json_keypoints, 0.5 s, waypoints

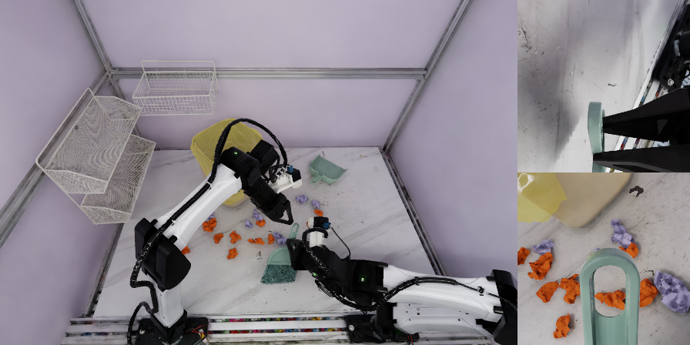R 193 -46 176, 75 42 -51, 14 -86 -50, 21. L 237 -17 250, -21 -59 -78, -74 -42 52, 40. Camera -128 71 893, 63 -2 -77, -2 -100 1
{"right": {"points": [102.6, -96.7, 237.3, 189.8, -28.8, 186.2, 195.5, -64.1, 165.7]}, "left": {"points": [261.9, 54.0, 343.2, 214.7, -29.9, 265.4, 259.6, -4.3, 234.0]}}

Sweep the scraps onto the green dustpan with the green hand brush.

{"right": {"points": [102.7, -96.5, 237.4, 191.3, -37.6, 181.1, 194.1, -54.8, 171.2]}, "left": {"points": [253.8, 23.3, 292.5, 207.3, -61.2, 215.3, 250.7, -35.5, 183.8]}}
